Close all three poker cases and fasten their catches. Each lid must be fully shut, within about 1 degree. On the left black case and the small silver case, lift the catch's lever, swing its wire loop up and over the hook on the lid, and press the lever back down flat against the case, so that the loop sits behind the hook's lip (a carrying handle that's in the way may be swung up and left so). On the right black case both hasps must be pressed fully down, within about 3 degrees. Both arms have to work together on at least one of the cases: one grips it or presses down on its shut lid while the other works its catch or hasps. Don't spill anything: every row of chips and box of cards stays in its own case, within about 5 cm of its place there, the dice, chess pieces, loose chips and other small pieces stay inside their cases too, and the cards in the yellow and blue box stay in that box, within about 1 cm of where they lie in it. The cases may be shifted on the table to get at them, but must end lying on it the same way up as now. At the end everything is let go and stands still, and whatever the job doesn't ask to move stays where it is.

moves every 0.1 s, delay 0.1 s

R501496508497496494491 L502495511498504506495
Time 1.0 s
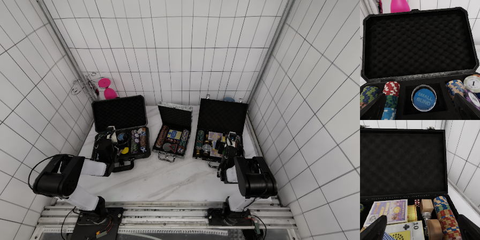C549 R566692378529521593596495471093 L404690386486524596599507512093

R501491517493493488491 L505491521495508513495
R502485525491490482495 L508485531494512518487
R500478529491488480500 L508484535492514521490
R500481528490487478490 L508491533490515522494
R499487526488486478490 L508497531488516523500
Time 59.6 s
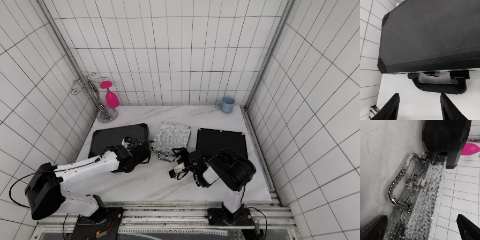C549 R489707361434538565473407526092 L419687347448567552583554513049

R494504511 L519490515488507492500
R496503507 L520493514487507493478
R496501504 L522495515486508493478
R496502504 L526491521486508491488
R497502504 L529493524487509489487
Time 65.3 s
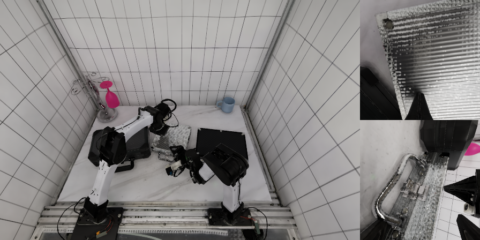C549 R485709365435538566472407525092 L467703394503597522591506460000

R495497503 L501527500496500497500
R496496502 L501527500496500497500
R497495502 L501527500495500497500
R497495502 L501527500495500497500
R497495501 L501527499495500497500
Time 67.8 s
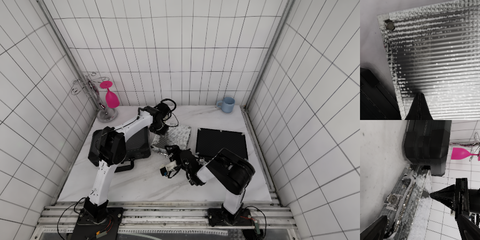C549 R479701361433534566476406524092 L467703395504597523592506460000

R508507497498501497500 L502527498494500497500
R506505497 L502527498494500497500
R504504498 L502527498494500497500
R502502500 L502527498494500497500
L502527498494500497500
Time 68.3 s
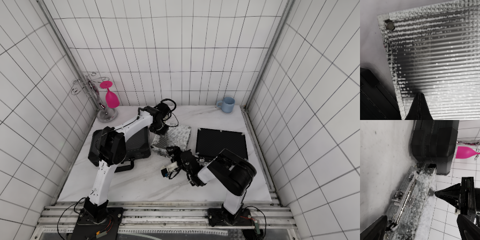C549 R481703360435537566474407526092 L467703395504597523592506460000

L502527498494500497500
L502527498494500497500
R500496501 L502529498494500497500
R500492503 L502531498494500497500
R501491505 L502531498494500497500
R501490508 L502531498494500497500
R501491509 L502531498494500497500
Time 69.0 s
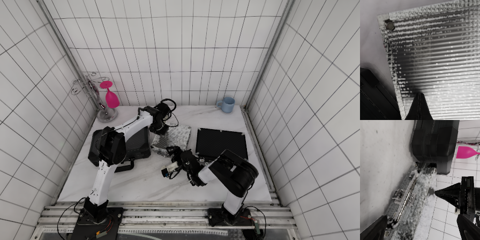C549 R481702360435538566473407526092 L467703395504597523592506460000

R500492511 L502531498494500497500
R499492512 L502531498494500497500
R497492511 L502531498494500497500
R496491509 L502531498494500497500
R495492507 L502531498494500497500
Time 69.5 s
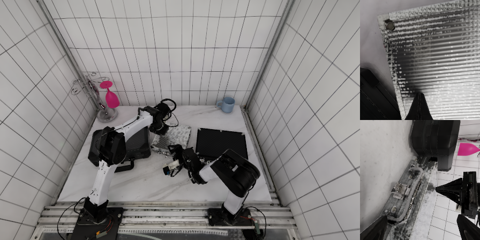C549 R483702362436539567472408527092 L467703395504597523592506460000

R494493505 L502531498494500497500
R494493504 L502531498494500497500
R494493504 L502531498494500497500
R494493504 L502531498494500497500
R495494504 L502531497494500498500
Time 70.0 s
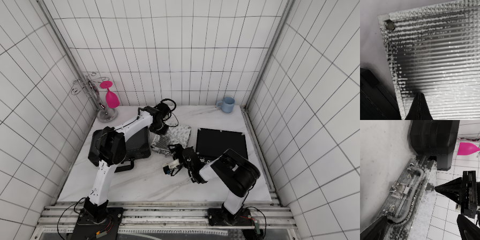C549 R483701363436539567472408527092 L467703395504597524592506460000

R495493504 L502531497494500498500
R495493503 L502531496494500498500
R496494503 L502531496494500498500
R496494503 L502531496493500498500
R496489498 L502531496493500498500
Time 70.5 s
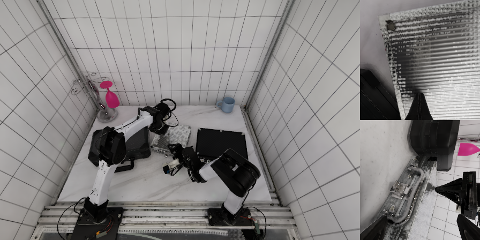C549 R483701363436539566472408528092 L467703396504597524592506460000

R496485492 L502531496493500498500
R495485488500501505493 L502531496493500498500
R495485485498504508493 L502531496493500498500
R497499483492509511495 L502531496493500498500
R499511483487513514500 L502531496493500498500
R502517484485515517489 L502531496493500498500
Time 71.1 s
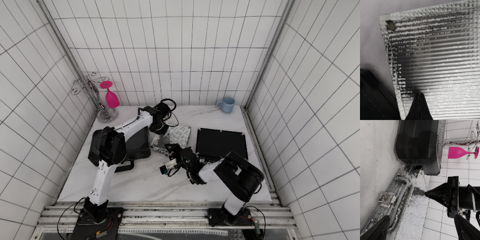C549 R478695360433533566481406527086 L467703396504597524592506460000

R504521485483517517489 L502531496493500498500
R507521488484516515494 L502531496493500498500
R508516491486515514500 L502531496493500498500
R510515494488514513500 L502531496493500498500
R510516493489513511500 L502531496493500498500
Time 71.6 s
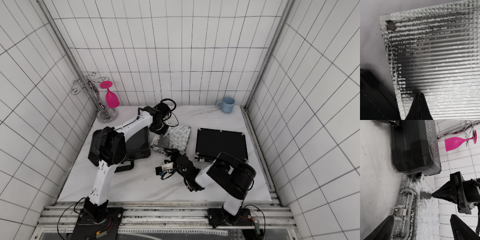C549 R475697355435529570505409542075 L467703396504597524592506460000

R509518491487513512489 L502531496493500498500
R509518490486514514489 L502531496493500498500
R509519491484515517494 L502531496493500498500
R510521492483517518500 L502531496493500498500
R512519493485516516493 L502531496493500498500
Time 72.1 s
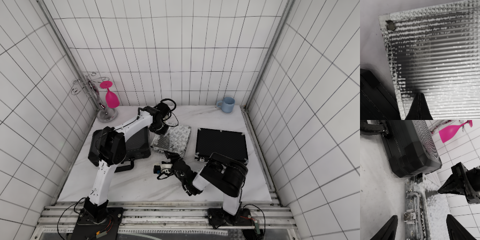C549 R473700353439527574526418551065 L467703396504597524592506460000

R512516494487514514493 L502531496493500498500
R513513496489513512500 L502531496493500498500
R512514496489512511500 L502531496493500498500
R511516495487513513490 L502531496493500498500
R510518494486515515490 L502531496493500498500
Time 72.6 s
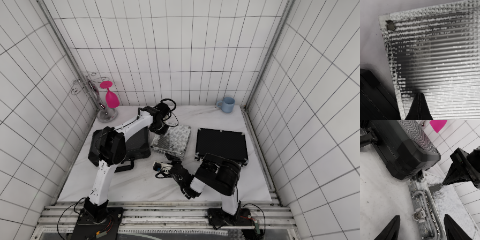C549 R473702352444526578547432557056 L467703396504597524592506460000

R510517495485516518495 L502531496493500498500
R510515496484517519500 L502531496493500498500
R510512498484518521491 L502531496493500498500
R510512498484519521491 L502531496493500498500
R511516498483518520495 L502531495493500498500
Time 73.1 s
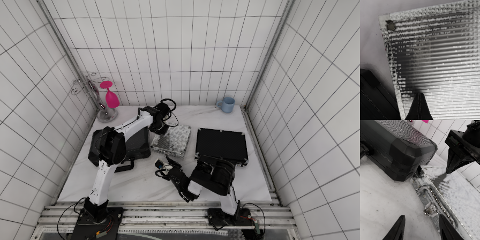C549 R472704351449527582569456557043 L467703396504597524592506460000

R513519498483518518500 L502531496493500498500
R515520499483518517500 L502531496493500498500
R515521498483517516500 L501531496493500498500
R515521498482517516500 L502531496493500498500
R515522498482517516500 L502531496493500498500
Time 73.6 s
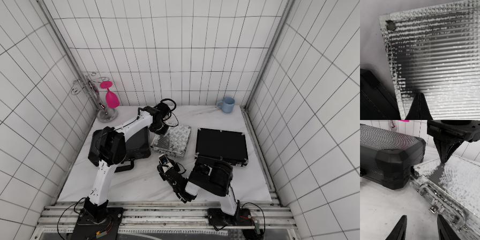C549 R472704351455528585586487549041 L467703396504597524592506460000

R515521497484516513500 L502531496493500498500
R515518497487514510500 L502531496493500498500
R515517497489512508500 L502531496493500498500
R515515497490512507500 L502531496493500498500
R515515498488513510500 L502531495493500498500
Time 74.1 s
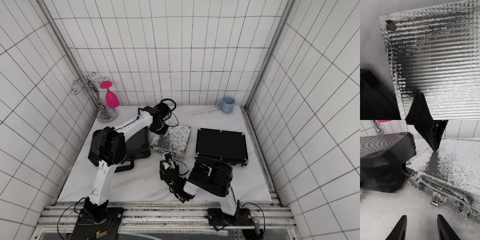C549 R472707352460533586592512538041 L467703396504597524592506460000

R515514498486515512500 L502531496493500498500
R515514498485516514500 L502531496493500498500
R516513498485517516500 L501531496493500498500
R516511498485517517500 L502531496493500498500
R517511499485518517500 L502531496493500498500
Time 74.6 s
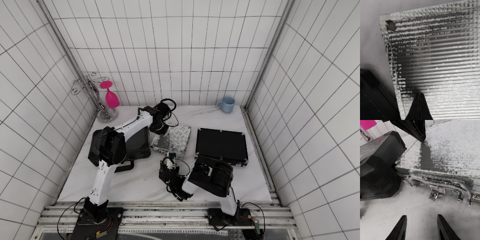C549 R473710352465539585591536521041 L467703396504597524592506460000

R517510499484518517500 L502531496493500498500
R517510499484518517500 L502531496493500498500
R517510498488513510500 L502531496493500498500
R516510498492509504500 L502531496493500498500
R515510497495506499500 L502531496493500498500
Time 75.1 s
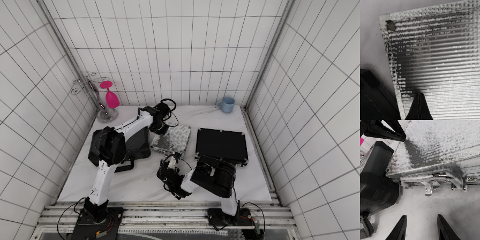C549 R473710352468545583581558500041 L467703396504597524592506460000

R514508497497504498500 L502531496493500498500
R513506498498503497500 L502531496493500498500
R513506498499503496500 L502531496493500498500
R512505498499502496500 L502531496493500498500
R511505498499502496500 L502531496493500498500
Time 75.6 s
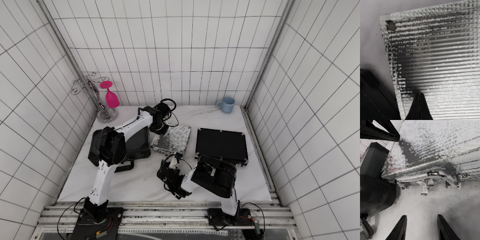C549 R474711352469547583580560496041 L467703396504597524592506460000

R510505498500502497500 L502531496493500498500
R507503500500502498500 L502531496493500498500
R504502500 L502531496493500498500
L502531496493500498500
L502531496493500498500
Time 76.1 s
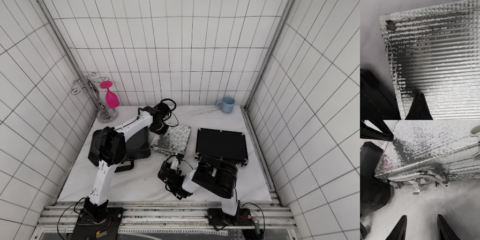C549 R477713352472548583582557494041 L467703396504597524592506460000

L502531496493500498500
L502531496493500498500
L502531496493500498500
R493502503502497494500 L502531496493500498500
R487505507504494488500 L502531495493500498500
R481507510506491482500 L502531496493500498500
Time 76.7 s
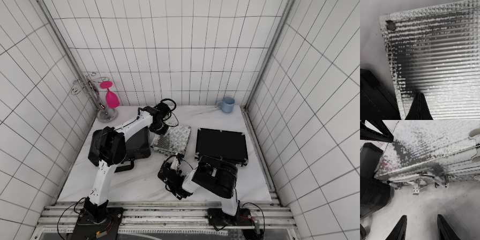C549 R477712352473548583583556495041 L467703396504597524592506460000

R479510512507489478500 L502531496493500498500
R481511512507489478500 L502531496493500498500
R483510512507490478500 L502531495493500498500
R488509514505492484500 L502531496493500498500
R492507515503495489500 L502531496493500498500
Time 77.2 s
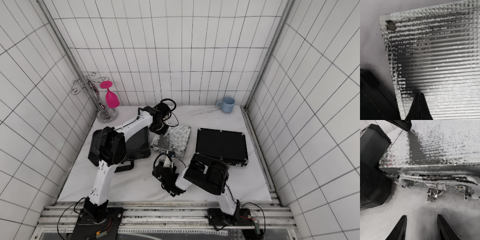C549 R470715356473547584592538508041 L467703396504597524592506460000

R496505515501497493500 L502531496493500498500
R495504513500497496500 L502531496493500498500
R493505508500496498500 L502531496493500498500
R493505505499496498500 L501531496493500498500
R492503504499496499500 L502531496493500498500
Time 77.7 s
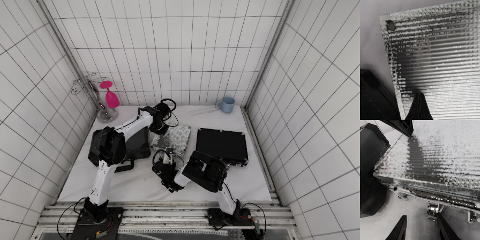C549 R470715361476547585595531509041 L467703396504597524592506460000

R491498503499496500500 L502531496493500498500
R490495502499497500500 L502531495493500498500
R491495501499497500500 L502531496493500498500
R491495501499497501500 L502531496493500498500
R491495501500497501500 L502531496493500498500
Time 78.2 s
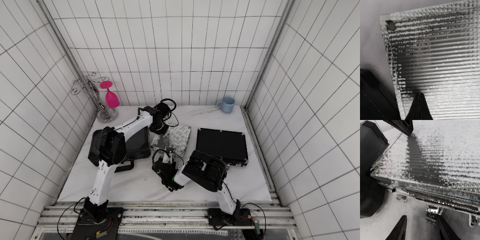C549 R470715361477548585595529510041 L467703396504597524592506460000

R491494501500497502500 L502531496493500498500
R491494501500497502500 L502531496493500498500
R491494501500497502500 L502531496493500498500
R491495501500497502500 L502531496493500498500
R492495501500497502500 L502531496493500498500
R493494501500498502500 L502531496493500498500
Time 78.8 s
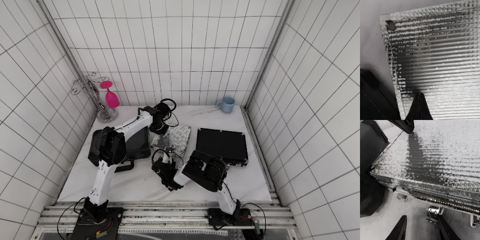C549 R470716361477549584595528510041 L467703396504597524592506460000

R493494501501498503500 L502531495493500498500
R493494501501499503500 L502531496493500498500
R494493501501499503500 L502531496493500498500
R494493501501499503500 L502531495493500498500
R494493502501499503500 L502531496493500498500
R495494501501499503500 L502531496493500498500
R495494501501499503500 L502531495493500498500
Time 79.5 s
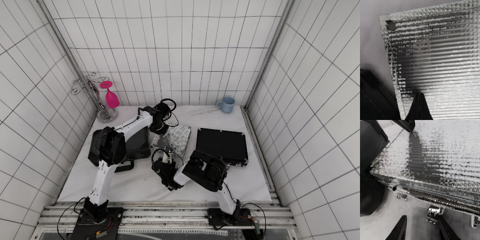C549 R470716361476550584596527511041 L467703396504597524592506460000

R495494501502500503500 L502531495493500498500
R496494502502500503500 L502531495493500498500
R497494502502500502500 L502531495493500498500
R497495502 L502531494493500498500
R498495502 L502531494493500497500
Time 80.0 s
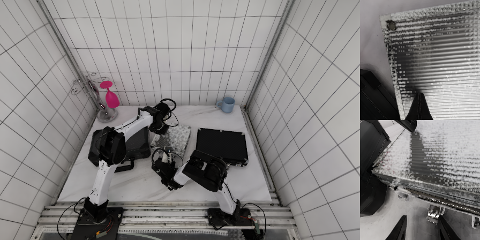C549 R469715362475550583595528512041 L467703396504597525592507461000

R499496502 L502531494492500497500
R500497501 L502531493492500497500
L502531492492500497500
R502501495501500498500 L502531492492500498500
R502502490501500496500 L502531492492500498500
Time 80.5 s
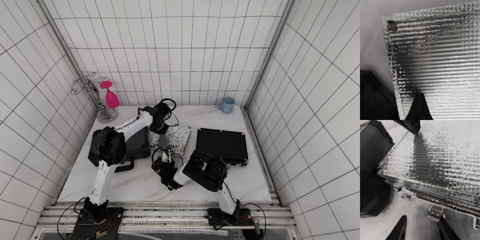C549 R468714362474548583595530513041 L467703397504597526592507461000

R508505489502500490500 L502531492492500498500
R514508489503500485500 L502531492492500498500
R515510489502500484500 L502531492492500497500
R517512493501500486500 L502531492492500497500
R518513497500501488500 L502531492492500497500
R519515499499501489500 L502531492492500498500
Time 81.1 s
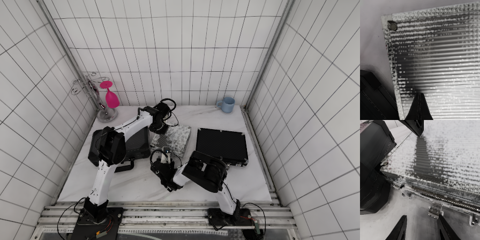C549 R468714361476547585596522515041 L467703397504597526592507461000

R519515500499502490500 L502531492492500498500
R518515501499502491500 L502531492492500497500
R518515504499502492500 L502531492492500497500
R518516507499502493500 L502531492492500498500
R518516507499503493500 L502531492491500498500
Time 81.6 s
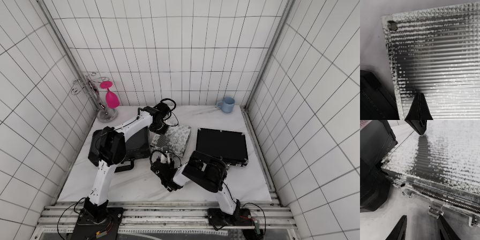C549 R468714361476547585597519517041 L467703397504596526592507461000

R518515506499504494500 L502531491491500498500
R518515505499504494500 L502531490491500498500
R518515504499504494500 L502531490491500498500
R518515504499505494500 L502531490491500498500
R518515504499505494500 L502531490491501498500
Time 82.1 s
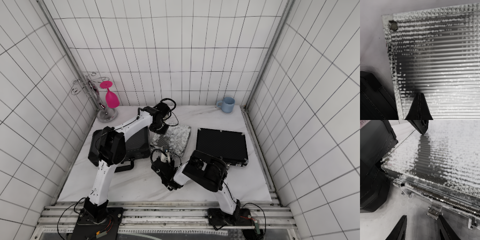C549 R468714362474548584596519519041 L467703397504596527592507461000

R518515504499505494500 L502531489491501498500
R518515504499505494500 L502532489490500498500
R517514503499505494500 L501532489490500498500
R515514500499504494500 L501531489490500498500
R514513499499503494500 L501531488490501498500
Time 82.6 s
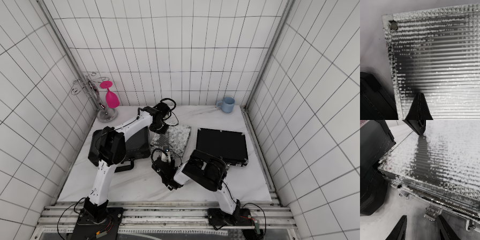C549 R469715363476547585597518517041 L467703398504596527592507461000

R512512498498502495500 L501531488490501499500
R504513491497498495500 L501531488490501499500
R500512490496497496500 L501531488490501499500
R498510491496497497500 L501531488490500499500
R499508492497497497500 L501531488490501499500
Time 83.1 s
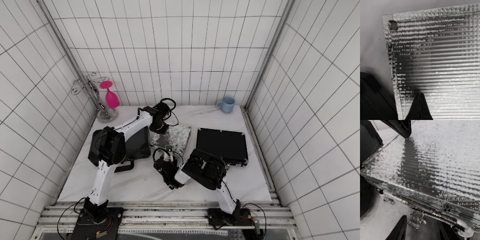C549 R474716365482546587598516512041 L467703398505596527592506461000

R499507493497497497500 L501531488490501499500
R498505496498498499500 L501531488490501499500
R498503498 L501531488490501499500
R498501499 L501531488490500499500
L501531488490501499500
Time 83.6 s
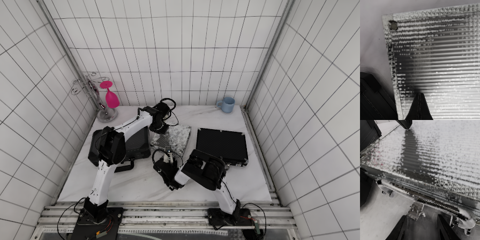C549 R474718363482549585598513514041 L467703398505596527592506461000

L501531488490501499500
L501531488490501499500
R496500501 L501531488490501499500
R493500502 L501531488490500499500
R490500502 L501531488490501499500
R487500503 L501531488490501499500
R488499498 L501531488490501499500
R490499494 L501531488490501499500
R492499490 L501531488490501499500
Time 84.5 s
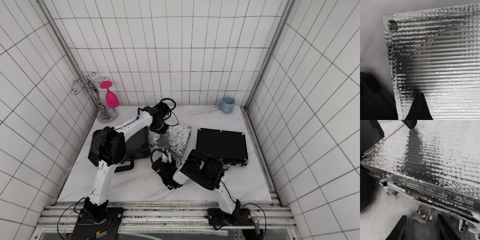C549 R471718364481548585598513514041 L467703398505596527592506461000

R493499489 L501531488490501499500
R494499490 L501531488490501499500
R496499492 L501531488490501499500
R500497492498503505500 L501531488490501499500
R504495492496504510500 L501531488490501499500
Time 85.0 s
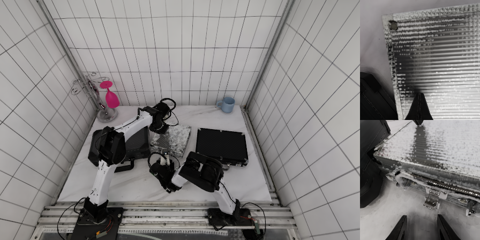C549 R469718360480548586598514515041 L467703398505596527592506461000

R509493490495506516500 L501531488490500499500
R512491488494507521500 L501531488490500499500
R509491491495506517500 L501531488490501499500
R506490492496506518500 L501531488490501499500
R505490493496506518500 L501531488490501499500
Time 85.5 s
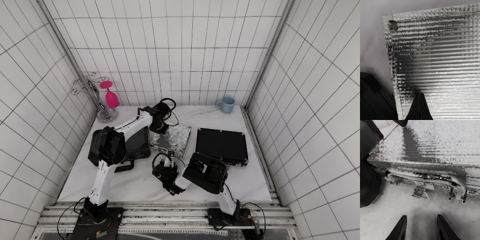C549 R473717357479549585595530507041 L467703398505596527592506461000

R505489492496506518500 L501531488490501499500
R503489494497505514500 L501531488490501499500
R502489495497505514500 L501531488490501499500
R502489495498505514500 L501531488490501499500
R504488494498505515500 L501531488490501499500
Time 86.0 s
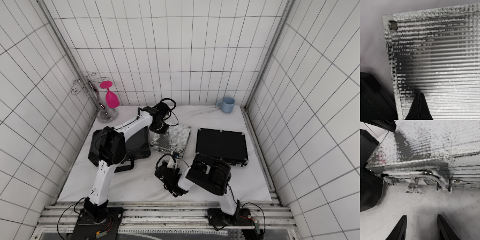C549 R475716355477550584590544499040 L467703398505596527592506461000

R504487494498506516500 L501531488490501499500
R502487496499504512500 L501531488490501499500
R499488499500503509500 L501531488490501499500
R497488501500502507500 L501531488490501499500
R497488501501501506500 L501531488490501499500
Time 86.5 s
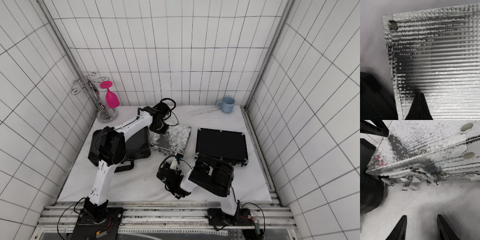C549 R477715353475550583584553493040 L467703398505596527592506461000

R497488501501501505500 L501531488490501499500
R497489501501501504500 L501531488490501499500
R497489501501501503500 L501531488490500499500
R498492501 L501531488490501499500
R499495501 L501531488490501499500
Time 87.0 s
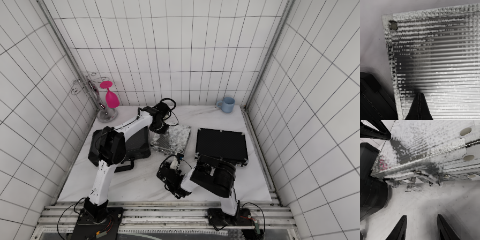C549 R477713353474549583582556492040 L467703398505596527592506461000

R499498501 L501531488490501499500
R499498501 L501531488490501499500
R499498501 L501531488490501499500
R499498502 L501531488490501499500
R499498502 L501531488490501499500
R499498502 L501531488490501499500
R499498502 L501531488490501499500
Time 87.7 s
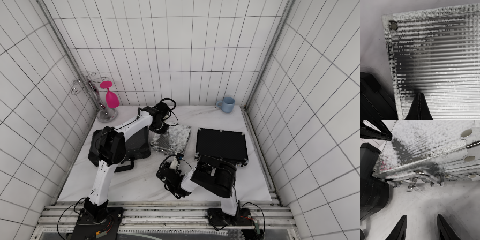C549 R477713353474549583582557492040 L467703398505596527592506461000

L501531488490500499500
L501531488490501499500
L501531488490501499500
L501531488490501499500
R498502504502498494500 L501531488490500499500
R496504507504495487500 L501531488490501499500
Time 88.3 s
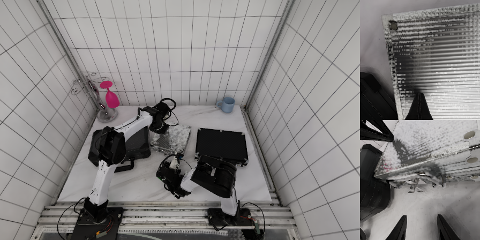C549 R476712353474548584582557492040 L467703398505596527592506461000

R493506510505494481500 L501531488490501499500
R494512510504493477500 L501531488490501499500
R497516510504493474500 L501531488490501499500
R499518510504493473500 L501531488490501499500
R499518511504493472500 L501531488490501499500
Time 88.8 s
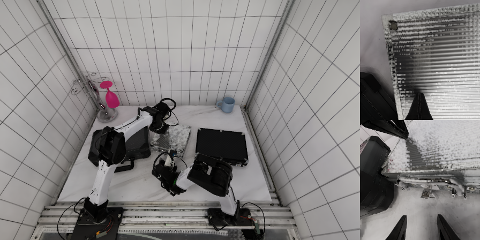C549 R471711356476547585591542503040 L467703398505596527592506461000

R499517512504493472500 L501531488490500499500
R502516513503494478500 L501531488490501499500
R506515512501496484500 L501531488490501499500
R508515511500498488500 L501531488490501499500
R505513508499498492500 L501531488490501499500
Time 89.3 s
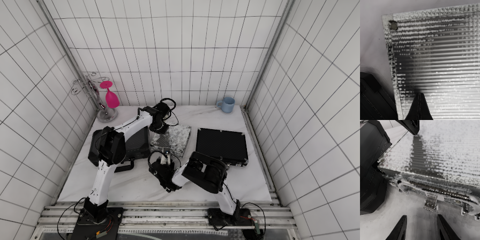C549 R470714361481548586598519510040 L467703398505596527592506461000

R503512507499498495500 L501531488490501499500
R503513508499499496500 L501531488490500499500
R502513509498499497500 L501531488490501499500
R500512508 L501531488490501499500
R499509505 L501531488490501499500
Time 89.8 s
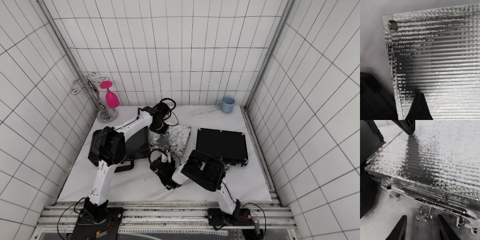C549 R472715364485548586599514510040 L467703398505596527592506461000

R498509502498497500500 L501531488490501499500
R498510500498497500500 L501531488490501499500
R498510500498498500500 L501531488490501499500
R499510500 L501531488490501499500
R499509500 L501531488490500499500
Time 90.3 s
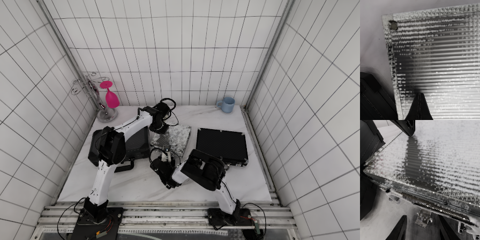C549 R471716365484548586598514510040 L467703398505596527592506461000

R499505500 L501531488490501499500
L501531488490501499500
L501531488490501499500
L501531488490501499500
L501531488490501499500
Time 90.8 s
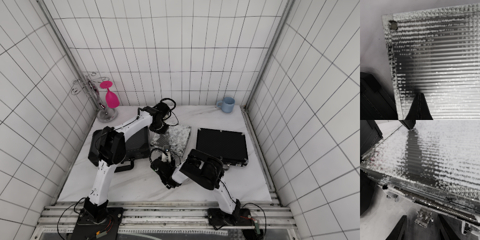C549 R471718365483549585598514511040 L467703398505596527592506461000

L501531488490501499500
R498500501 L501531488490501499500
R495500502 L501531488490501499500
R492500503 L501531488490501499500
R492500503 L501531488490501499500
R493500497 L501531488490501499500
R492499493 L501531488490501499500
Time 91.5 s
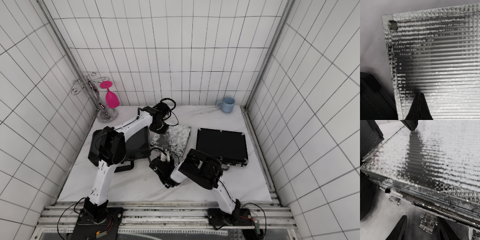C549 R470718366484549586598514511040 L467703398505596527592506461000

R492499489 L501531488490501499500
R491499486 L501531488490501499500
R491499485 L501531488490501499500
R491499486 L501531488490500499500
R495497487498500506500 L501531488490501499500
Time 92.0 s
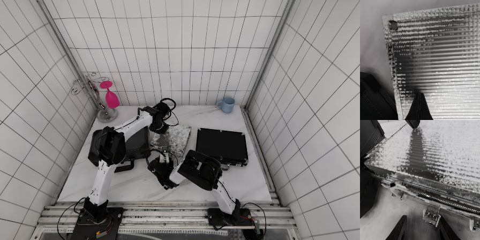C549 R469718364485549586599512510040 L467703398505596527592506461000

R498495487497502511500 L501531488490501499500
R503493484496504518500 L501531488490501499500
R507491481495505522500 L501531488490501499500
R507491484496504518500 L501531488490501499500
R506491487495505518500 L501531488490501499500
